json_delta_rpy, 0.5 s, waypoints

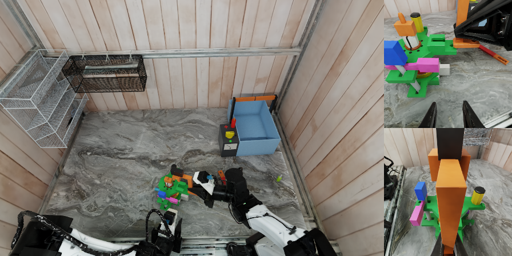R 209 -79 149, 30 91 -27, 95 -32 -1, 12. L 103 -19 114, 86 -30 -42, -33 -94 0, 32. Camera -115 -96 903, 63 1 -78, -2 -100 -3

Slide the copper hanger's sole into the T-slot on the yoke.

{"right": {"position": {"x": 7.4, "y": 10.7, "z": -2.4}, "rotation": {"roll": 0.5, "pitch": -0.8, "yaw": -0.4}, "grip": 0.00}, "left": {"position": {"x": 0.0, "y": -0.1, "z": 0.1}, "rotation": {"roll": -0.1, "pitch": 0.0, "yaw": 0.0}, "grip": 0.35}}
